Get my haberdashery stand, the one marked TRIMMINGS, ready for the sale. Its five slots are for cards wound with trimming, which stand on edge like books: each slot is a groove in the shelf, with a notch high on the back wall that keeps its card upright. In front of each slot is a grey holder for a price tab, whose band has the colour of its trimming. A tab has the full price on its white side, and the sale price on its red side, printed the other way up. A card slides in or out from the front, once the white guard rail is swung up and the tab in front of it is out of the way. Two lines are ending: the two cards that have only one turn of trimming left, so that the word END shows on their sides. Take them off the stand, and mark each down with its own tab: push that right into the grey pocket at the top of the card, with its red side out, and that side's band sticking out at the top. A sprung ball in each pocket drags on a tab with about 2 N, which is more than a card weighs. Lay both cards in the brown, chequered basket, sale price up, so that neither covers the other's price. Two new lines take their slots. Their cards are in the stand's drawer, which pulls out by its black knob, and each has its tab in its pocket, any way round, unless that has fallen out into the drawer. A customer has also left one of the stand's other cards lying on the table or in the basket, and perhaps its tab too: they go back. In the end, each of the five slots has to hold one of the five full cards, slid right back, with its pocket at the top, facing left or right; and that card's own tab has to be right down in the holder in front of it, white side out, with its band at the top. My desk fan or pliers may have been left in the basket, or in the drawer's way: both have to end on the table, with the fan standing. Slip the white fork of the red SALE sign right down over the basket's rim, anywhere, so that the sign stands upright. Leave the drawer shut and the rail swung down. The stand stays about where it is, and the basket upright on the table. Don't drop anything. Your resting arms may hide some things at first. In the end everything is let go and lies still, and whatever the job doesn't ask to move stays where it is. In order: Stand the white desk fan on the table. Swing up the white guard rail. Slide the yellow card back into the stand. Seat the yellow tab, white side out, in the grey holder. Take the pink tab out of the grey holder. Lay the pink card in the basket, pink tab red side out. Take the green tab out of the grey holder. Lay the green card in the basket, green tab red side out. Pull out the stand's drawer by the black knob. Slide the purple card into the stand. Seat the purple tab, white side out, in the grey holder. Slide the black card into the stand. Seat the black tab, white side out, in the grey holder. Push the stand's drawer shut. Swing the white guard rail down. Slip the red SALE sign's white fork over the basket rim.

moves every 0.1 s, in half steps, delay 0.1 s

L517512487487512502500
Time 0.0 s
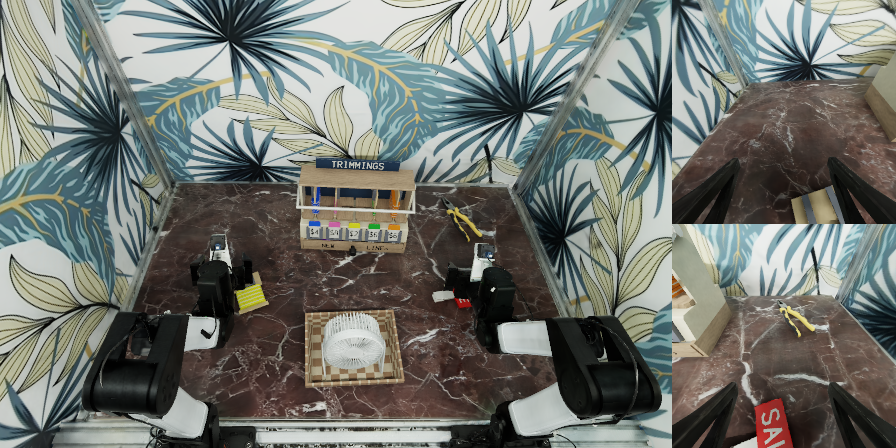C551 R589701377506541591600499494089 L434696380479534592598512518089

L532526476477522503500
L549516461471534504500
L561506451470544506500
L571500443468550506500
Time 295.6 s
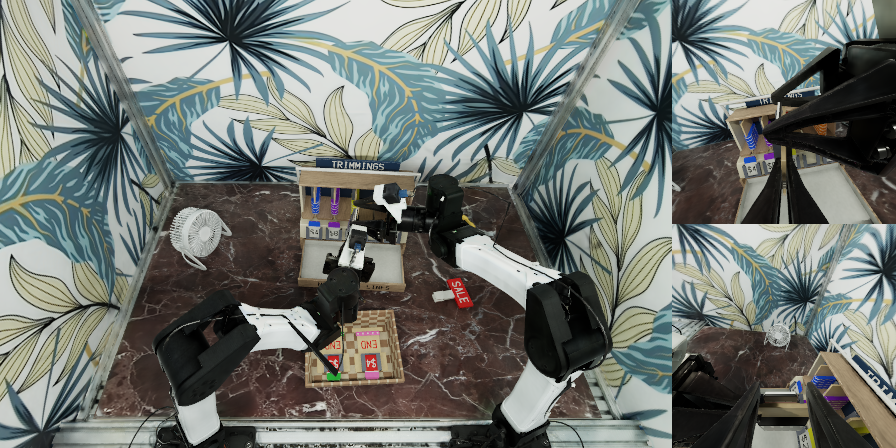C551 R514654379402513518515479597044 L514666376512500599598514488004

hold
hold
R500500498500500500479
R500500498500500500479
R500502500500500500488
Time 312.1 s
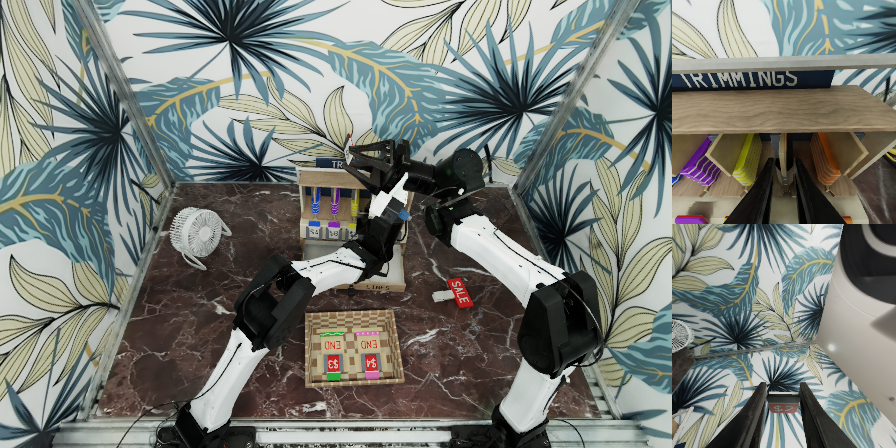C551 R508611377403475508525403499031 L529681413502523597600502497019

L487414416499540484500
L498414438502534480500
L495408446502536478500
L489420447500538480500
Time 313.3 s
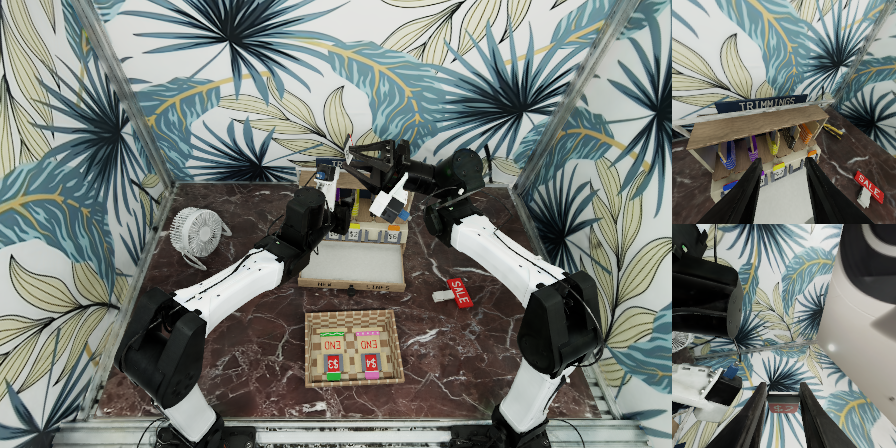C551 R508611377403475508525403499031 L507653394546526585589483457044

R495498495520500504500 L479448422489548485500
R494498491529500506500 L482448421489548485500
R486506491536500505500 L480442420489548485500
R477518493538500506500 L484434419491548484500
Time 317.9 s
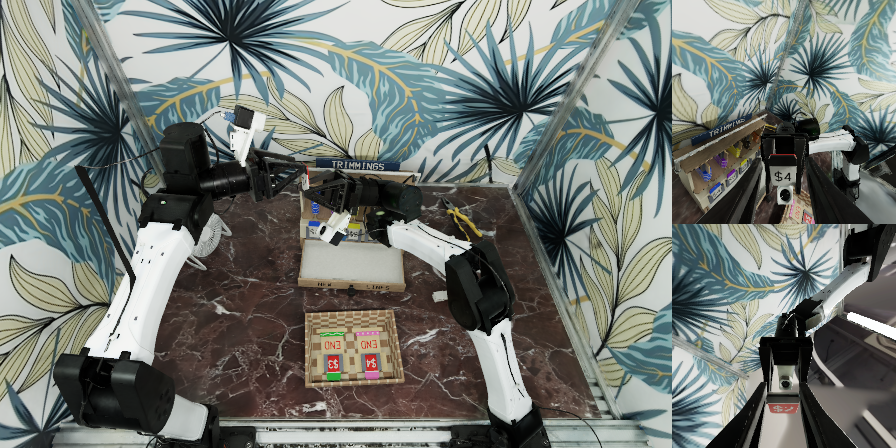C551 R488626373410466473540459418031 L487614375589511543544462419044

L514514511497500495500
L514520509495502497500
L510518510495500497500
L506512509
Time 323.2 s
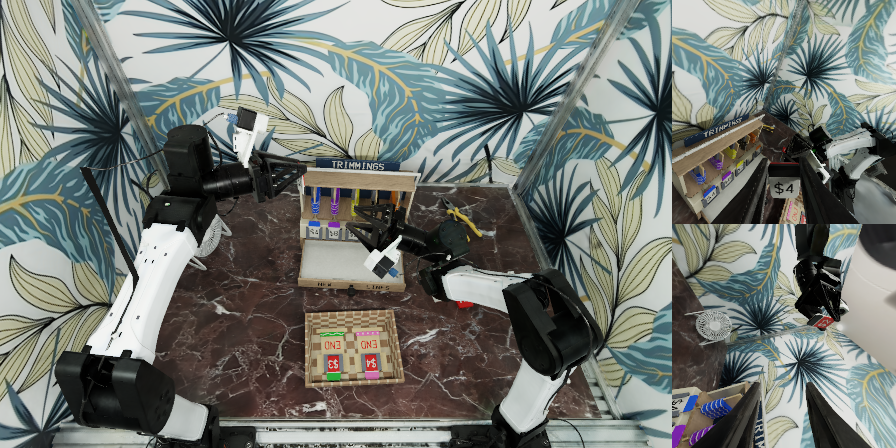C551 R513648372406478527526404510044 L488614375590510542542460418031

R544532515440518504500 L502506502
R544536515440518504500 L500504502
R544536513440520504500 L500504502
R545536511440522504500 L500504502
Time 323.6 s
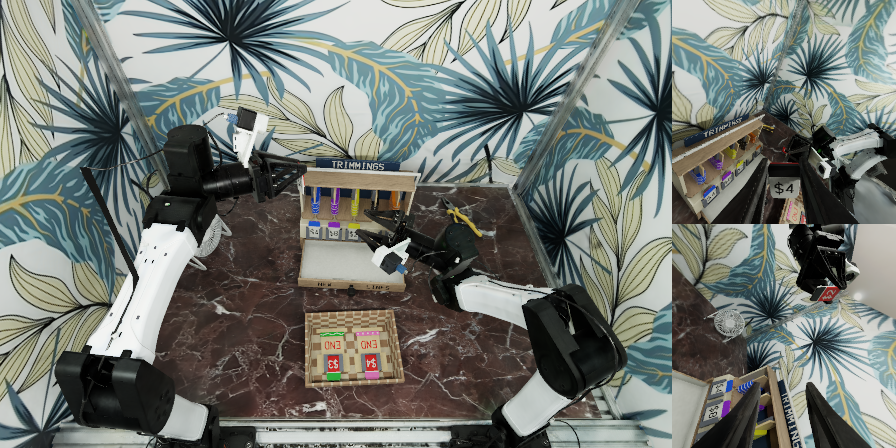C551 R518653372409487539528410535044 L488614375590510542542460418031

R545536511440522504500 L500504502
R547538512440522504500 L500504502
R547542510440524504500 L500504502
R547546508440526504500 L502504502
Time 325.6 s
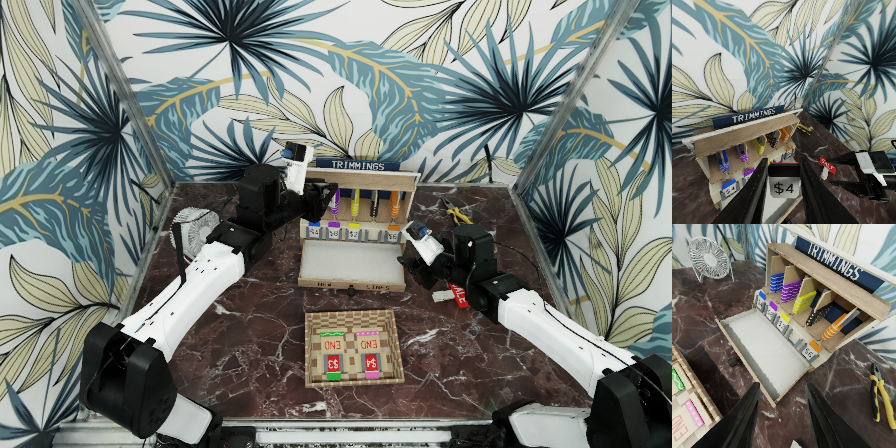C551 R545676369446554565569484571044 L502639387564522574577472442031

R533500507476528505500 L520538553516452510490
R531498508478528506500 L519528549517454508490
R531498510479528504500 L524534544514456509490
R532504511477530503500 L524536542513456509490
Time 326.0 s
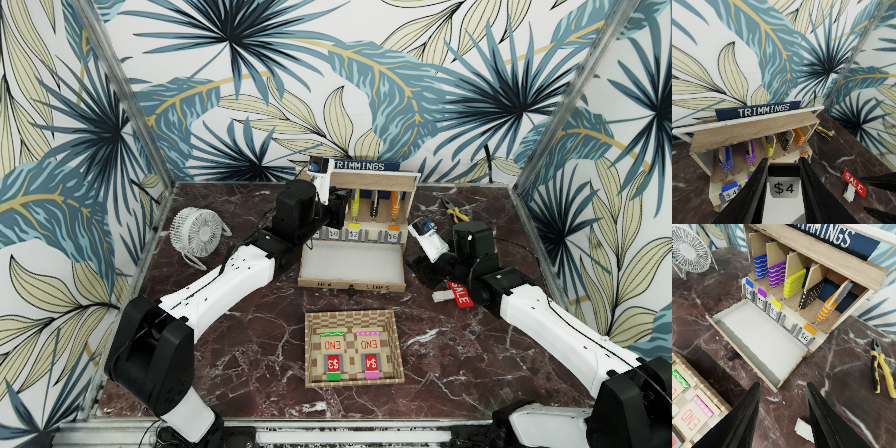C551 R549678369455563563578493562044 L509651394545525585589481458031

R532508511477528503500 L524532540513458509490
R532514511475530501500 L526530540513458509490
R531518508475530501500 L528518543515458507490
R531516508475530501500 L530510541517460506490
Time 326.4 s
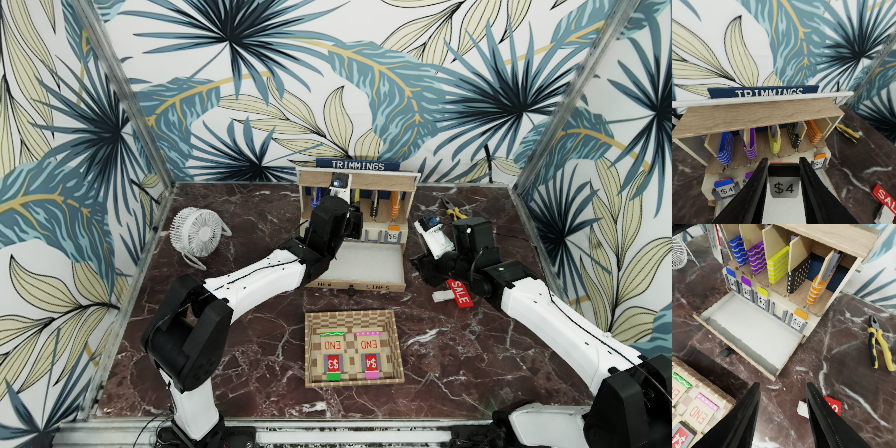C551 R553679369463571560585499553044 L514664398530530591595489472031

R531514508478532499500 L535516538515462507490
R533514509478532499500 L537522536513462507490
R532514511478532498500 L538526534513464509490
R533516509478532498500 L537524530511468506490
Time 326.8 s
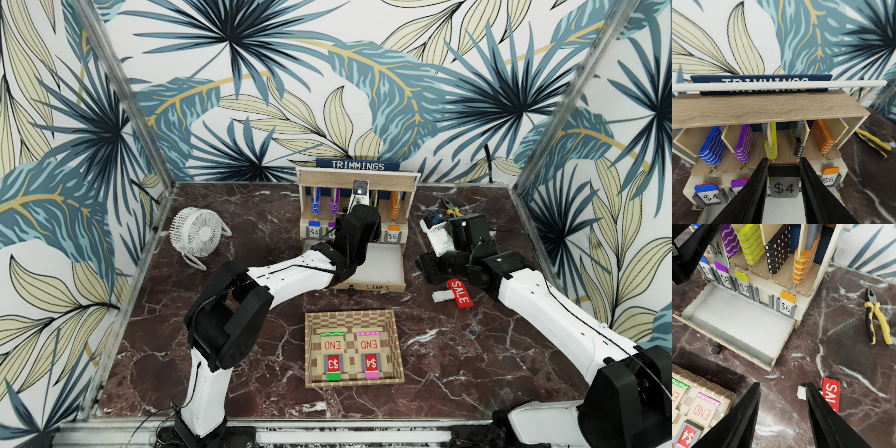C551 R557682368473579555591503541044 L521673403514528595599497486031

R532516511480532498500 L532518525512474502490
R531514508482530498500 L526508522510478500490
R527510510486526499500 L523500519511482498490
R524510511488526498500 L519498516509488496490
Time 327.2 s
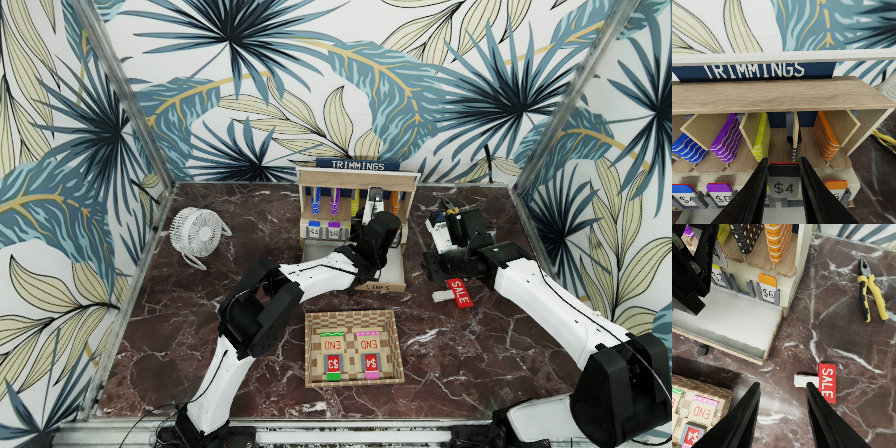C551 R561685368483586549596503527044 L527681408502527596600502497031

R524510513488524498500 L514500511507494495490
R521508515490522498500 L513500509507498495490
R521508515490520498500 L513498507507498493490
R518506512492518498500 L515498507507500493490
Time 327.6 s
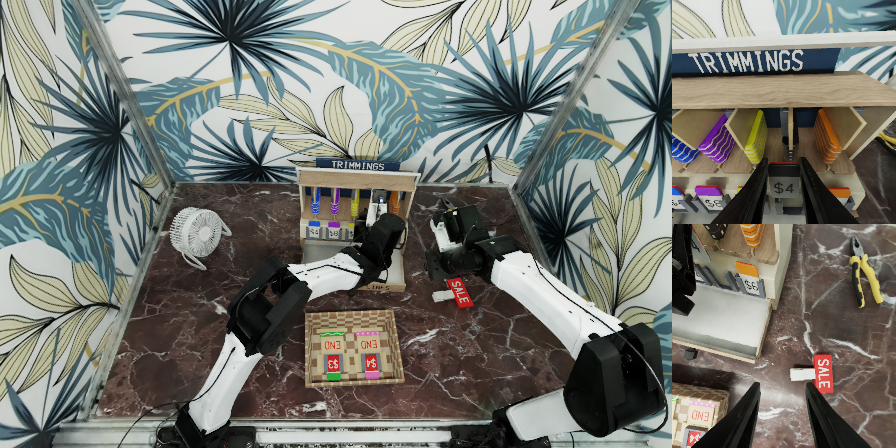C551 R564687368490589544598502518044 L528683409501526597600502498031

R515504517494516499500 L513502507505498495490
R512502521496514499500 L511504506
R509502524498512500500 L509502506
R508500522500510500500 L509494506
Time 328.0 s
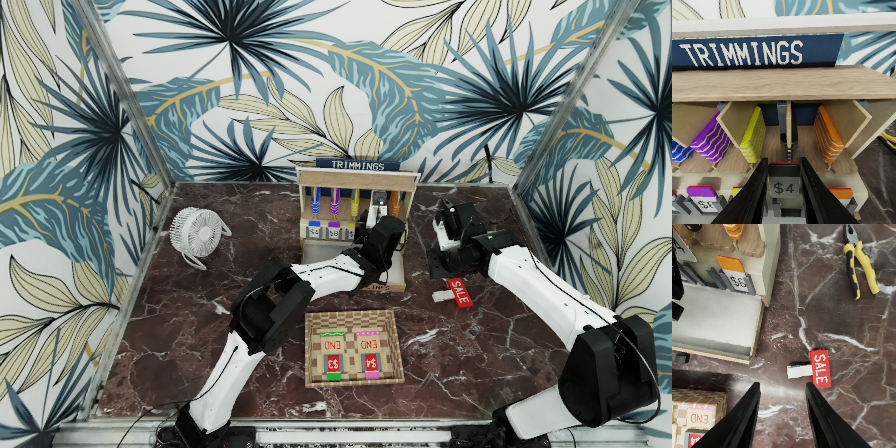C551 R565688369493591542599501513044 L529686409501526597600502498031

R507498518502508502500 L509490506505498495490
R505496515502506502500 L509488506505498495490
R503496515502506502500 L507488506
R503496515 L507488506505498495490
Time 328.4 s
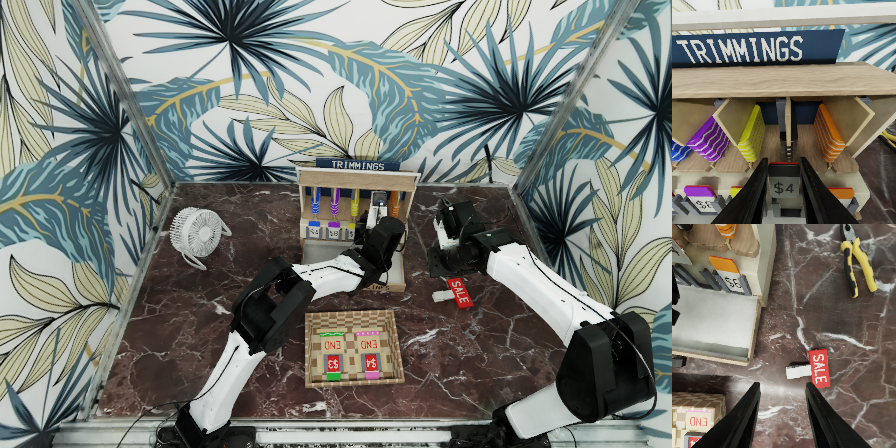C551 R565688369494591541599501512044 L529686409501526597600502498031

R503496517 L507486506505498495490
R501498515 L507488504
R500500510 L504490503
R499498506 L502494500
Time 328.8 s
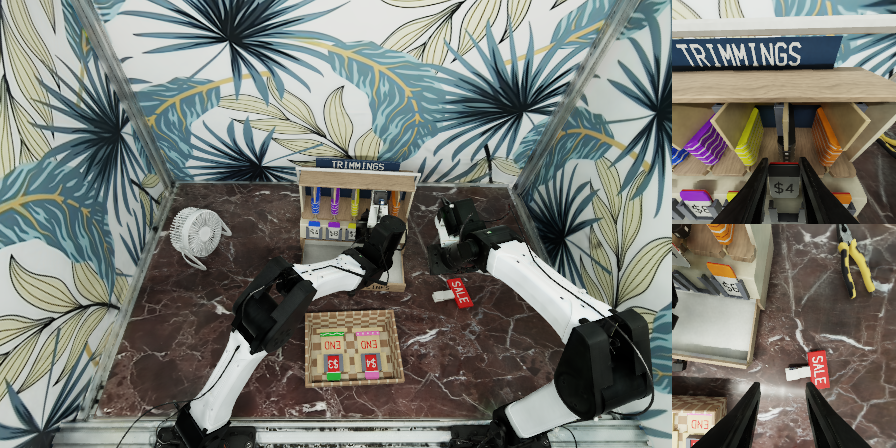C551 R566688371495591541600502510044 L530685410501525597600501498031

R499498504
R499498504
R499498504
hold
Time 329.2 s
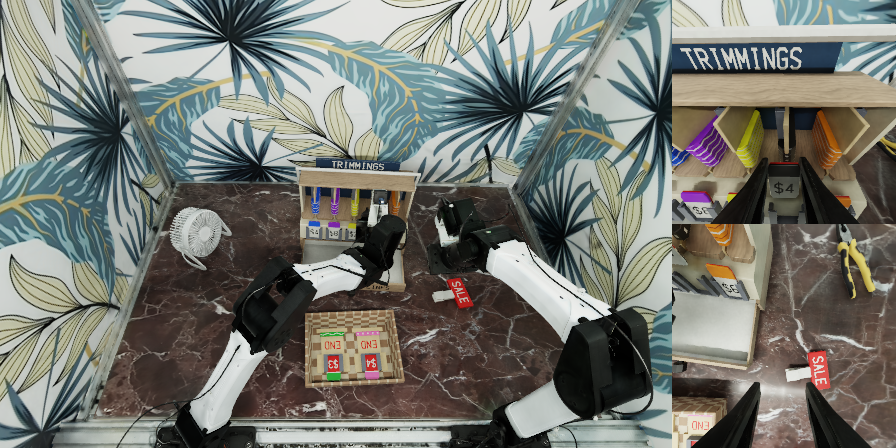C551 R566688371494591541600502509044 L530684410501524597600500499031

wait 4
L502504498
L503508496498502500490
L504510493
L504512491498504502490
L504512493
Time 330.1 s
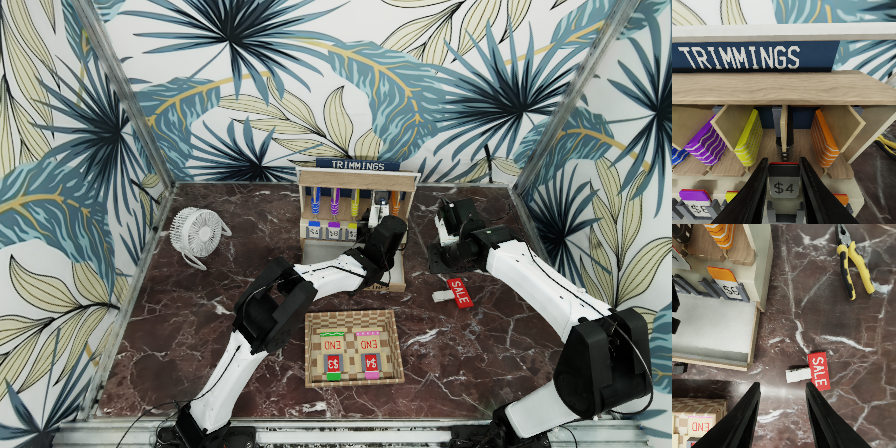C551 R566688371494591542600502509044 L530684410501524597600500499031

L501512494
L499512494
L499514496
L499512496
L499512496
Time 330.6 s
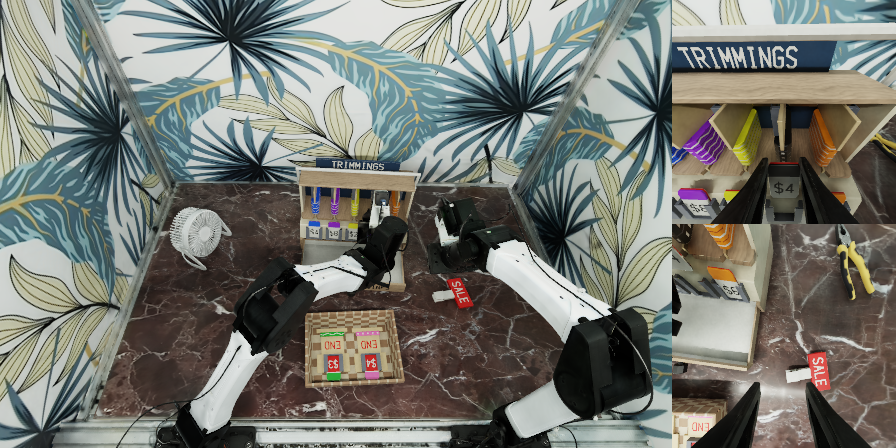C551 R566688371494591542600502509044 L530684409501524597600500499031

L501510496
L500504498
hold
hold
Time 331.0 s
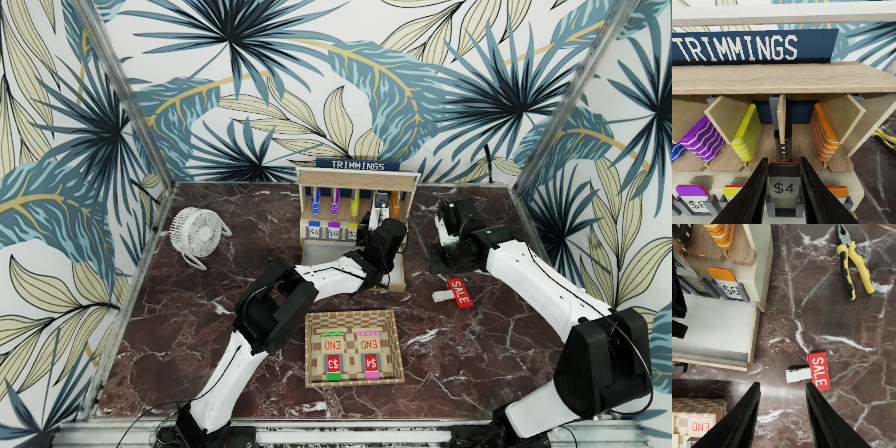C551 R566688371494591542600502509044 L530686409502525597600501497031

L500496500
L500496500
L500496500
L500496500
L500496500
L500496500
L500496500
L500496500500498498509
L500496500
L498502498503498496500
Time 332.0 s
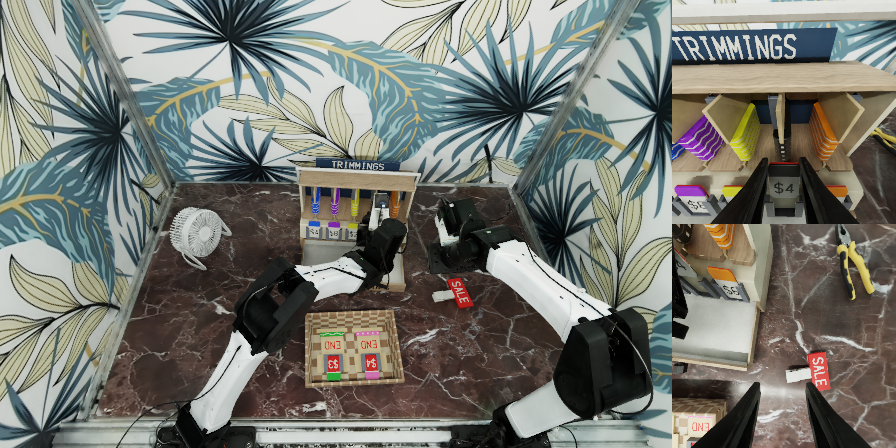C551 R566688371494591542600502509044 L531686409502525597600501497031

L499506496
L499516494
L499522494
L500530492
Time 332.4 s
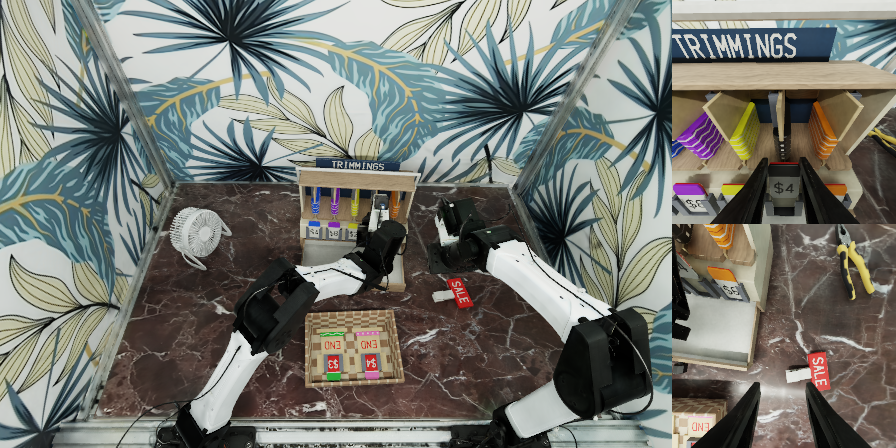C551 R566688371494591542600502509044 L531687408503524597600500497031

L498536491
L497534493
L497540493
L498546491
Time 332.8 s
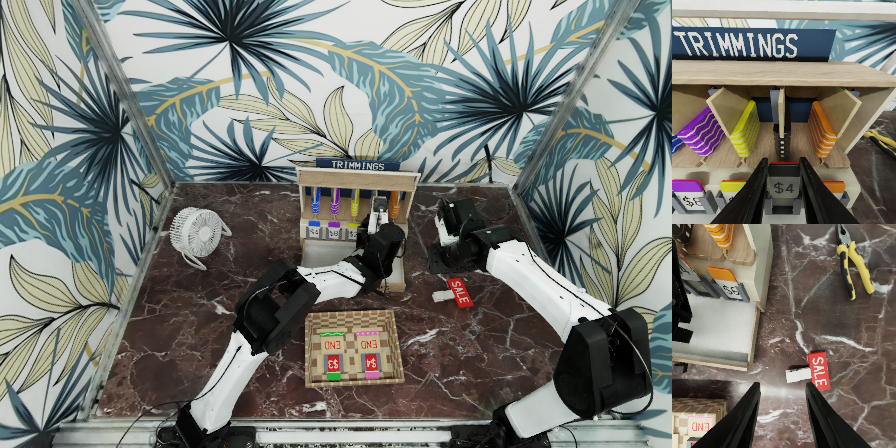C551 R566688371494591542600502509044 L531687408504522597600498497031

L498552491497498505500
L500552492494498507500
L500556490492498509500
L500554490492498509500
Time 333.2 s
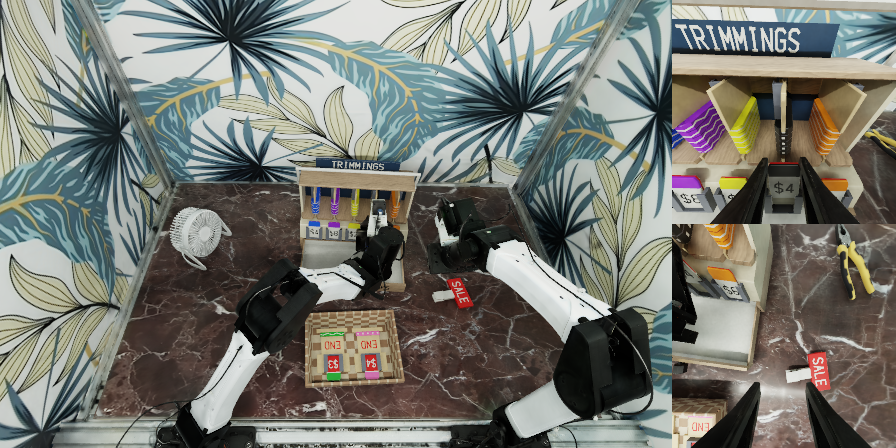C551 R566688371494591542600502509044 L530689407503521598600497498031

L500546490494500507500
L500540492494500507500
L499536494495500505500
L501534494495500505500
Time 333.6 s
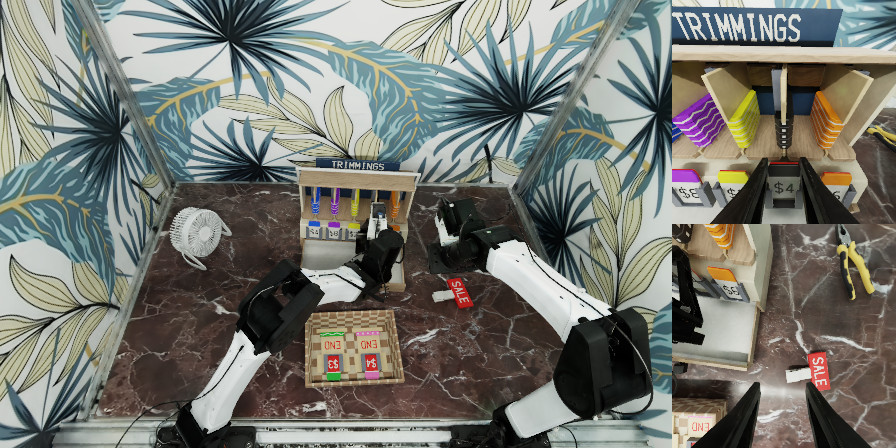C551 R566688371494591542600502509044 L530691407503522598600498498031

L501534494494500507500
L501534494494500507500
L499530496495500505500
L498520498
